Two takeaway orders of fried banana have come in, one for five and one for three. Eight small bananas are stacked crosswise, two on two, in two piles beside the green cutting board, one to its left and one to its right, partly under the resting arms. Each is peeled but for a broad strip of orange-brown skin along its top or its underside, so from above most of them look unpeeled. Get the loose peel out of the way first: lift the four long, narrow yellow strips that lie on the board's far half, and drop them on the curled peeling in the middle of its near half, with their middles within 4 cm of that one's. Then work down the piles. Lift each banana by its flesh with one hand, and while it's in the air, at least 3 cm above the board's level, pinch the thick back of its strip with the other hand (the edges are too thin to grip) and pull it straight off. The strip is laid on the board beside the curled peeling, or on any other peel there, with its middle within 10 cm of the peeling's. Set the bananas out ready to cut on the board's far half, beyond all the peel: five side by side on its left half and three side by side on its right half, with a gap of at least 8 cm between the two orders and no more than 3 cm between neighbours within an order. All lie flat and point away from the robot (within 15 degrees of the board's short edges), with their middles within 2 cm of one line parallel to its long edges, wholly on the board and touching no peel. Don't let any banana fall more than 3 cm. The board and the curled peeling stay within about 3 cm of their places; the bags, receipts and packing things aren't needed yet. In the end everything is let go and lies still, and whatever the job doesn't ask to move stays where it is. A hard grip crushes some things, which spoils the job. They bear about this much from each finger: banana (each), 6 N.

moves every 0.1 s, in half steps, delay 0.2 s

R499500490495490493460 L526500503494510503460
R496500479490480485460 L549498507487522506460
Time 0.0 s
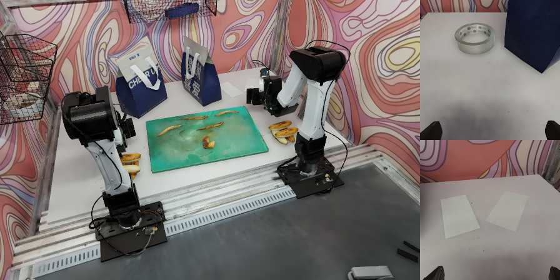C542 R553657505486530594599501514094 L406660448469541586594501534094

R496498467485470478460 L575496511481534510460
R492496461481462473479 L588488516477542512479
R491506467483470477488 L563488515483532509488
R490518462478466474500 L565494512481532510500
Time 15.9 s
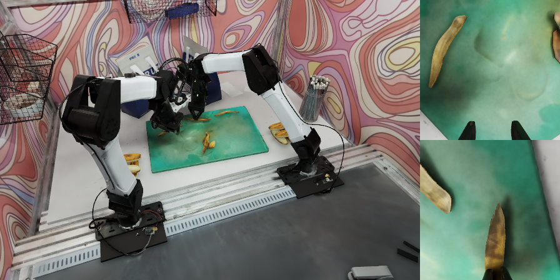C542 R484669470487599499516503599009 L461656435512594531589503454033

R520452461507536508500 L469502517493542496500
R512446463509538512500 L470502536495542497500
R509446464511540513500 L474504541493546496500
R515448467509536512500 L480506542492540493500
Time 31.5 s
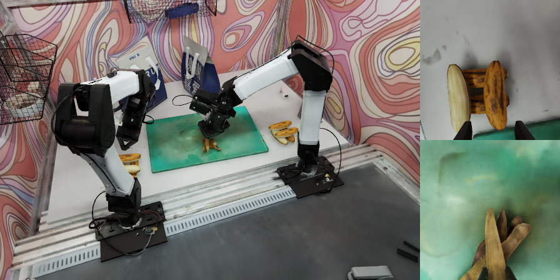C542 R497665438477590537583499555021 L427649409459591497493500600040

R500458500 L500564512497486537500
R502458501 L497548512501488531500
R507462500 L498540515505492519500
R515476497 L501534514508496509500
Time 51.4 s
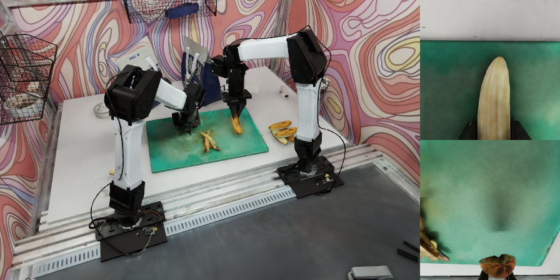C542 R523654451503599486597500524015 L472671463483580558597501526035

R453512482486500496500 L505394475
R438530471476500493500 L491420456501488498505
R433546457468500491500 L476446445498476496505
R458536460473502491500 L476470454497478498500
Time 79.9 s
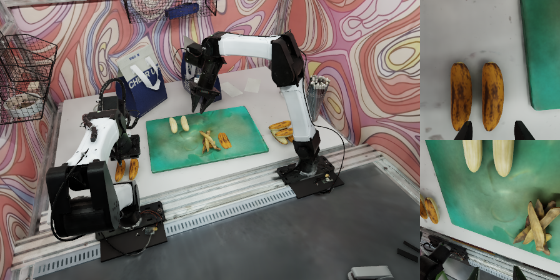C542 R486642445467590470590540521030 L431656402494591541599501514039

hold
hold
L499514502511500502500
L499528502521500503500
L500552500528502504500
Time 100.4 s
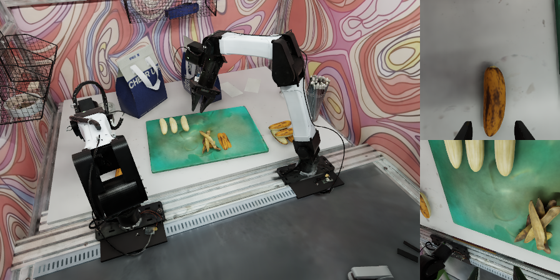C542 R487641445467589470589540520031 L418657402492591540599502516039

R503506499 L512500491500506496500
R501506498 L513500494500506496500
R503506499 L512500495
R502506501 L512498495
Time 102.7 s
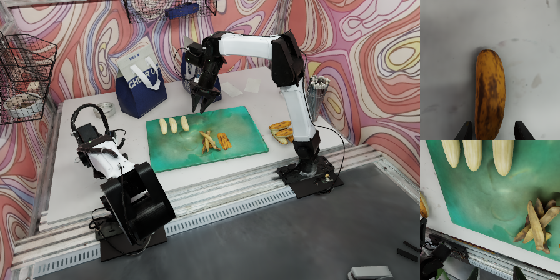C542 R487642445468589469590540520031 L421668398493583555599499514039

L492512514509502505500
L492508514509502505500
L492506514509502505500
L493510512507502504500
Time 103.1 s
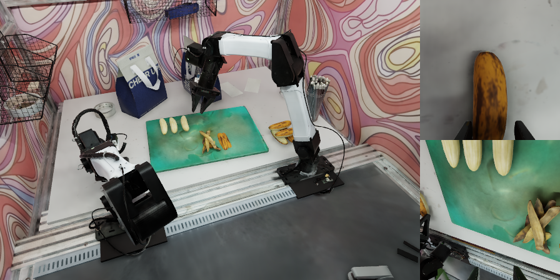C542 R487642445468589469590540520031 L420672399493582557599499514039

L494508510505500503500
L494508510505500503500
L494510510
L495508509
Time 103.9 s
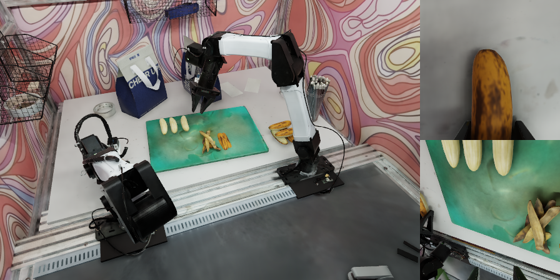C542 R487642445468589469590540520031 L420675399492581558599500514039

L496496507
L496498507
L497498505
L498498503
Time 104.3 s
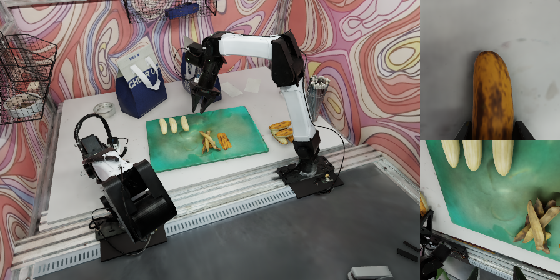C542 R487642445468589469590540520031 L420675400491581558599501514039

hold
hold
hold
hold
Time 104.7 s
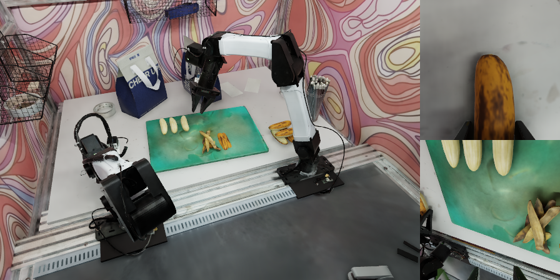C542 R487642445468589469590540520031 L420675400492580559599501513039

L500500500500500500489
L500500500500500500489
L500500500500500500494
hold
hold
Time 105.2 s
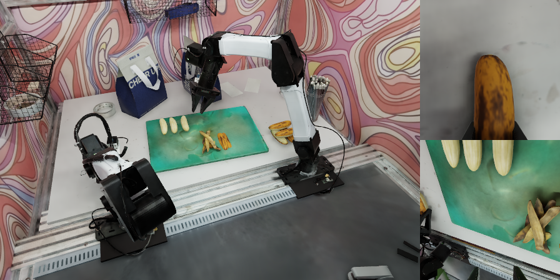C542 R487642445468589469590540520031 L420675400492580559599501513029

hold
L500500500500500500494
L500500500500500500494
hold
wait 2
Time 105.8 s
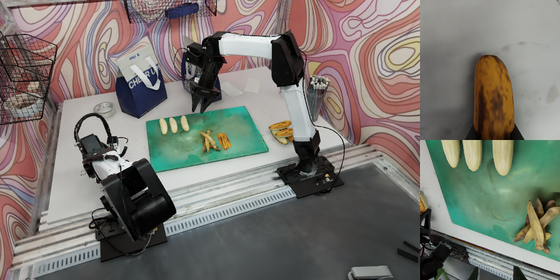C542 R487642445468589469590540520031 L420675400492580559599501513025

hold
L500476504
L499454509
L521438524506500506500
L539430536512500511500
L540452527510496510500
L534464522511484513500
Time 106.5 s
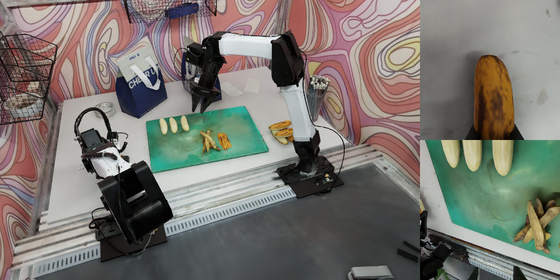C542 R487642445468589469590539520031 L426668404495578562600503505025

L533470523512478516500
L550466533520480521500
L546464540526474522500
L513466538527466518500
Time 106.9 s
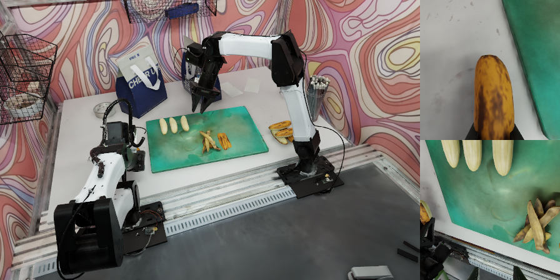C542 R487642445468589469590539520031 L439667407494576564600509498025

L510462543532464516500
L519452550538466518500
L541448553539476516500
R492498493 L549442558542478515500
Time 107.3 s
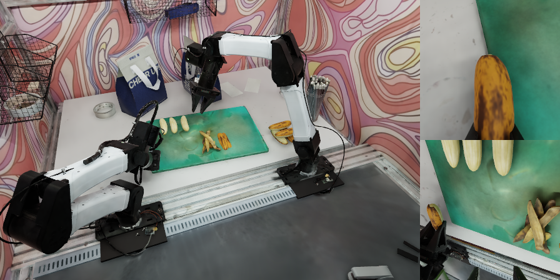C542 R487642445468589469590539520031 L445667409485573567598518503025

R487498486 L554434563548476514500
R483498481 L555434561548480514500
R476498474 L561438558546482513500
R472498472 L557442554544484512500
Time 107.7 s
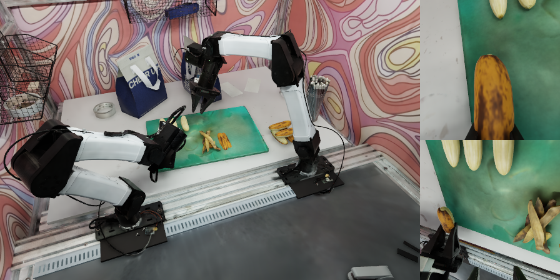C542 R486642443468590469590539521031 L456666415476564573596529506025

R470496476 L555442548541486512500
R474496485 L538448538536486509500
R476496489 L529452530532488509500
R474496492503506502500 L522456526529490510500
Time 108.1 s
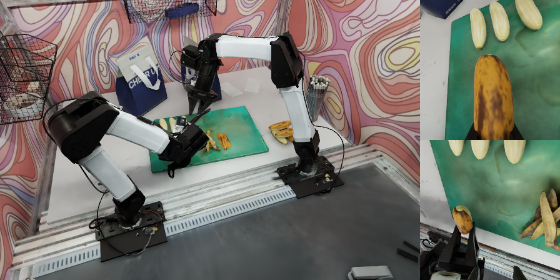C542 R484642439469590468590538522031 L465663421471554579593534511025

R474496492 L524460523526492511500
R474496492 L521462519523492509500
R477494496 L518462517521492508500
R479494497 L514464515521492508500
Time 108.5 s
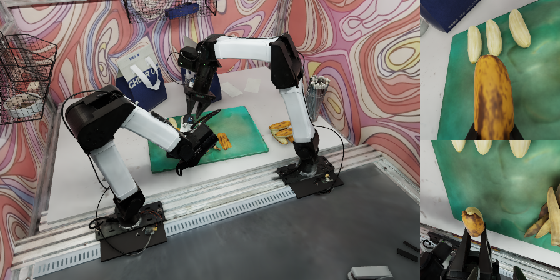C542 R483642437470590469590538521031 L470662424468548582592536515025

R479494497 L513468514520494509500
R477494496 L512470511517494510500
R477494496 L514468512517494510500
R478494499 L510466510517494507500
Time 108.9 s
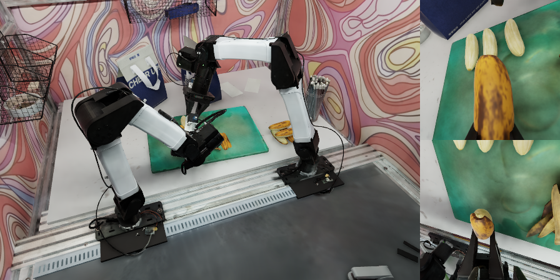C542 R482642436470590469590537521031 L473661426467544583591537516025

R480494502 L503470506516494509500
R482496503 L496474502514494508500
R482496503 L496474502512494507500
R482496503 L496474502512496507500
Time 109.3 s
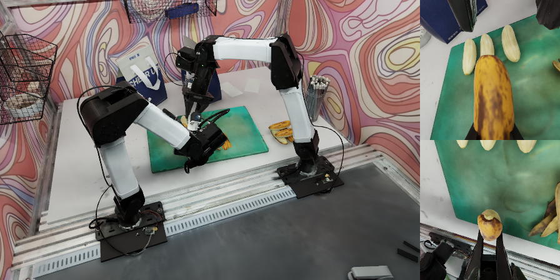C542 R481642435469590469590538521031 L474660427466543584591538518025

R485498503 L496474502512496507500
R490504501 L497478501510496506500
R496508500 L496482502509496505500
R499508502 L497488501505498503500
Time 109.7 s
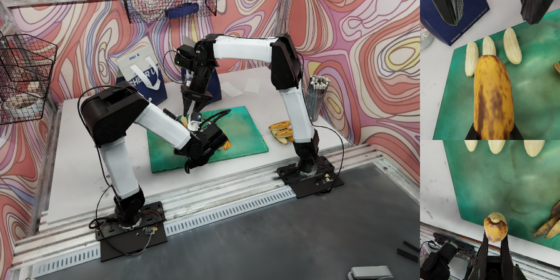C542 R479640436467590471590540520031 L474658427465540585590538519025

R500504500 L496496500
hold
hold
hold
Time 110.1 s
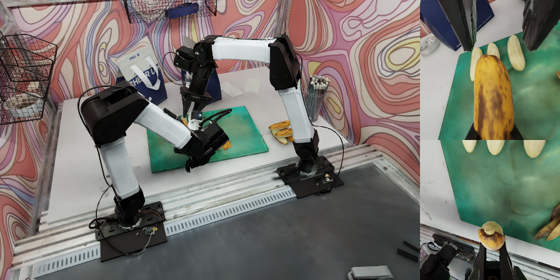C542 R479641436468590470590539520031 L474656427463537586590539522025

hold
R497508494497498501500
R494516487496496500500
R490524481494494499500
R491530476490494497500
R492532474490496497500
R494528478490496497500
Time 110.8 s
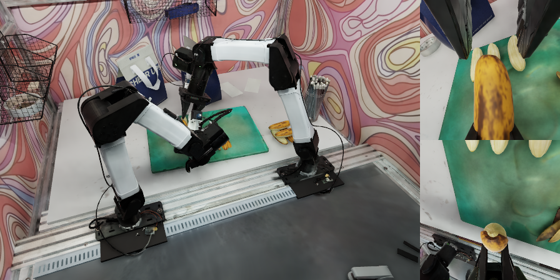C542 R477644434469590469590539522031 L473656427463537585590539522025

R496526484492498498500
R497526489492498498500
R499528490492498498500
R499530490492498498500
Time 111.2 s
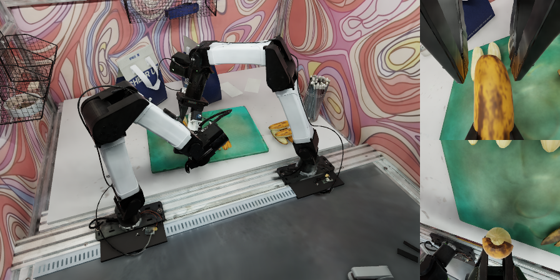C542 R476646433469589468589539522031 L473657427463537585589540521025

R499526490493500496500
R502520489495500497500
R503516490495500497500
R505512491495500497500
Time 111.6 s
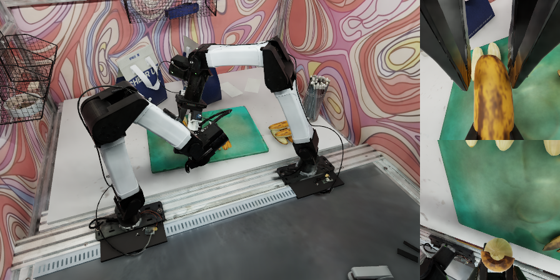C542 R475648433469589467589539522031 L473657427464537586589539521025

R507510492495500497500
R507510492495500497500
R507510492495500497500
R504506493
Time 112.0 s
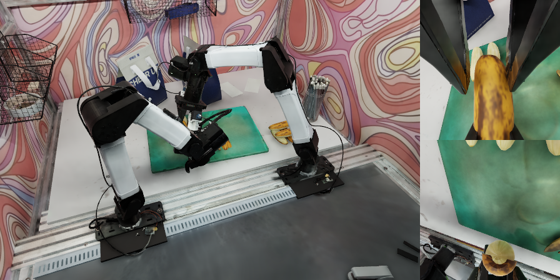C542 R475649432470589467590538522031 L473657427464537585590539521025

R502502497
hold
hold
hold
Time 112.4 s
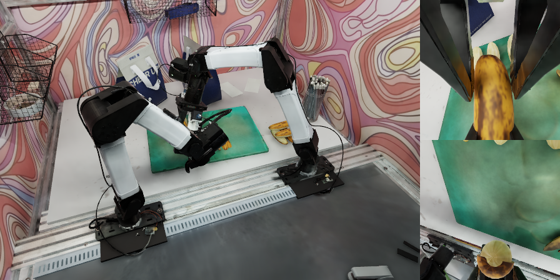C542 R476649431470589465590538521031 L473657427464537585590539521025

R502502501500500500490
R500502500500500500490
R500500500500500500494
hold
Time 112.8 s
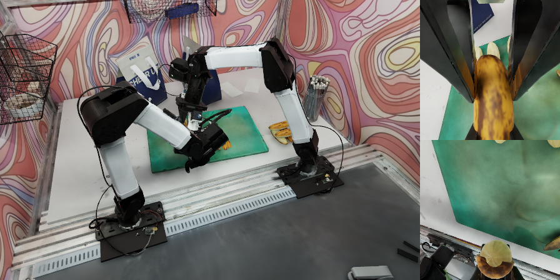C542 R476650431471589465590538521021 L473657427464537585590539521025

hold
hold
R499498502500500500493
R499498502500500500493
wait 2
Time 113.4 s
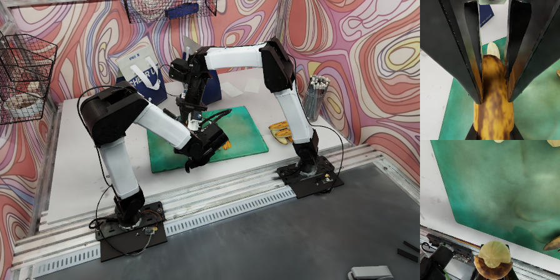C542 R476650431470589465590538521017 L473657427464537585590539521025

hold
hold
R502494501
R504488500
R508482498
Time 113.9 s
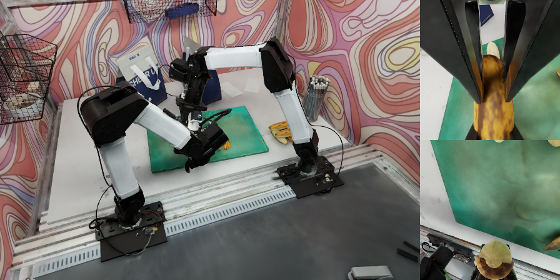C542 R476650431471589465590538521016 L473657427464537585590539521025

R513474498
R516456521
R518438541
R528434560503498499500
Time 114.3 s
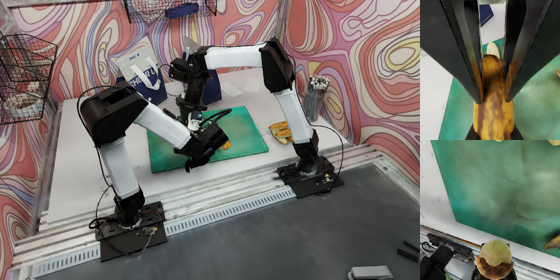C542 R476647432471589465590538521016 L474657427464537586590539521025

R542450568
R563490548501496487500 L487504511494498494500
R584524523501494475500 L475506520490496490500
R594544508502492469500 L467506529486496485500
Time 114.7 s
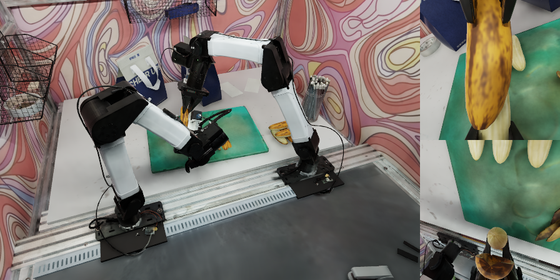C542 R480639443470589467591537519017 L473657428464538585590538521025

R600548507505492468500 L462508538484498479500
R599534513509492473500 L463510544482500476500
R601522521513494477500 L461512547480502475500
R594522517515494478500 L463512552478504471500
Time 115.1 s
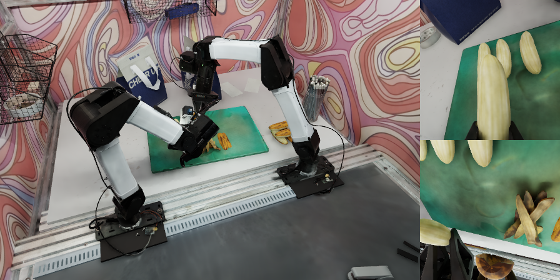C542 R493650443488592464596520520017 L463657433462548579592532524025

R588530512515494478500 L464512555477506468500
R568530509513494482500 L475508551480506470500
R549536503513494482500 L480500558482508467500
R535538499513494485500 L476496565482508464500
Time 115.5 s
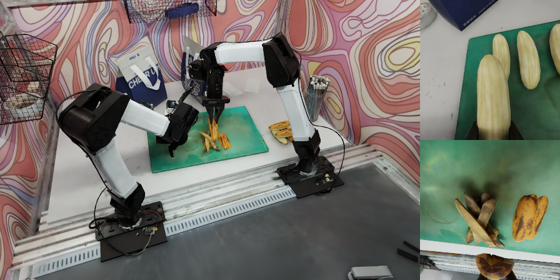C542 R505656443500594465597508521017 L453661438464560571593525526025

R525530496511496488500 L479498557483506469500
R518516497511496493500 L476506558480508470500
R510502499509498496500 L476514553476510470500
R511496502508498498500 L478514550479508472500
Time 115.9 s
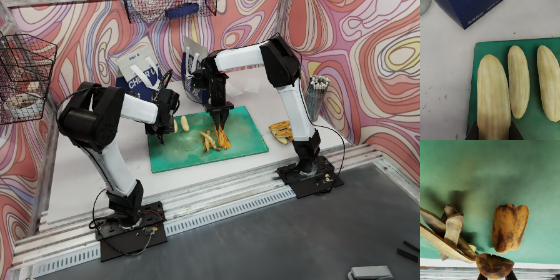C542 R508662442506594467597502523017 L446660446472570565595513527025

R512494500 L485520542484508475500
R513494498 L501530531489510480500
R513492498 L503536527491510483500
R511490497 L501526526495506488500
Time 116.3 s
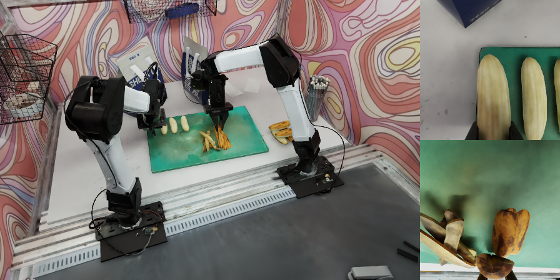C542 R508663443507595469597500524017 L440665451481580556596505527025

R505488499 L505516528502506489500
R503488499 L510508531507506492500
R502494501 L510506531508504493500
L507510527507504495500
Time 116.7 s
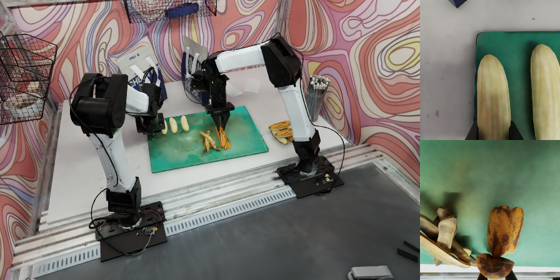C542 R509662443507595471597500524017 L440669451483583553597503526025

L507512525507504495500
L506516522506504497500
L504516516505504496500
L504514514505502496500
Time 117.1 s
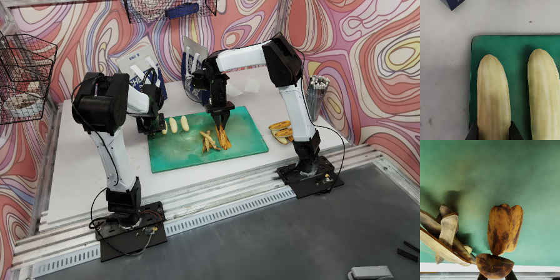C542 R509662443507596471597500524016 L440670453484582555597502525025

L504508514505502496500
L504506514
L504506514
L502506513
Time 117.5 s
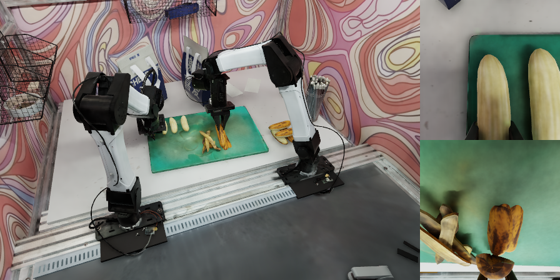C542 R509662443507596471597500524016 L441671453484582555597502525025

L502506508
L501502505
L502500504
hold
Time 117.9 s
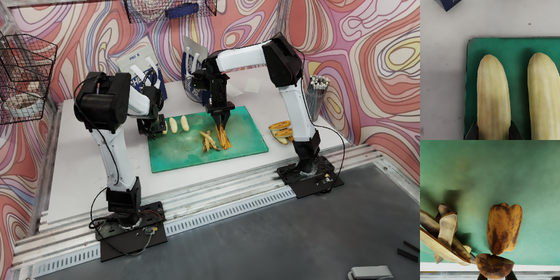C542 R509662443507595471597500524016 L441672454486582556597500525025

hold
hold
hold
R498502499498500499515 L500500500499500502511
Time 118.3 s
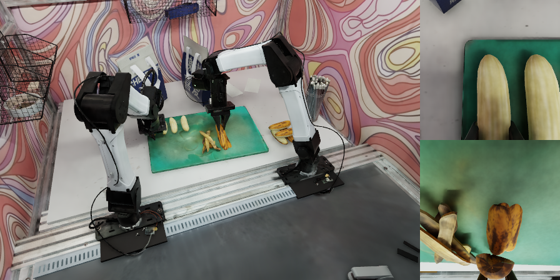C542 R509662443507595471597500524016 L441672455486581557597499524025

R498502499498500499515 L500500500499500502511
R498502499500500500509 L500500500499500502506
hold
hold
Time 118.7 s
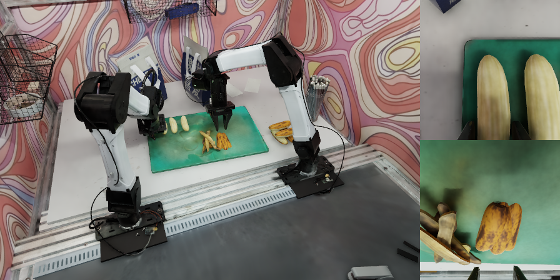C542 R510661442508595471597500524030 L441672455486581557597500524035

hold
R499482502 L500478500
R499462502 L503458499
R500450500 L505434499
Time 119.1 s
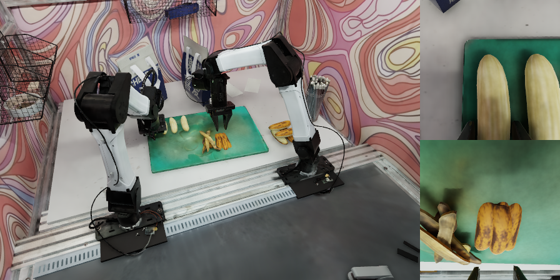C542 R509660443507595471597500524030 L441672454486582556597500524035

R504448498 L505412499
R527464497503512495510 L504402489
R544476500509524492510 L505406475
R561482503516536488505 L531432470489500491500
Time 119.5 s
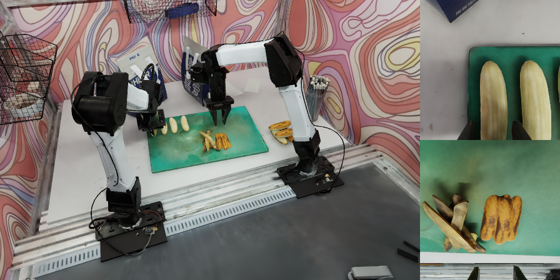C542 R509655443507596471597499522037 L441661455486581557597500524035

R569478512524544491500 L554454474479500484500
R564478521529546494500 L579470479471500474500
R560482523532546493500 L592484477463500467500
R543488522526538494500 L575500470465498473500
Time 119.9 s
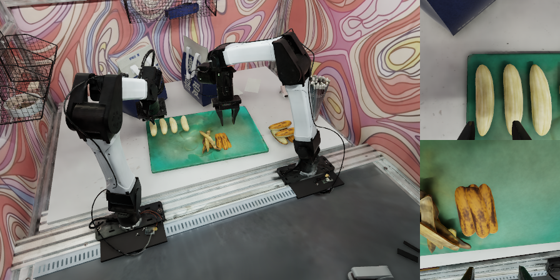C542 R520653442509597477600491504040 L449651455492584553597495522035

R543492522526538494500 L577500466463498472500
R547494523527540493500 L583494465461496468500
R545492519524534495500 L574490471468496472500
R548488521526536494500 L580486470467496469500
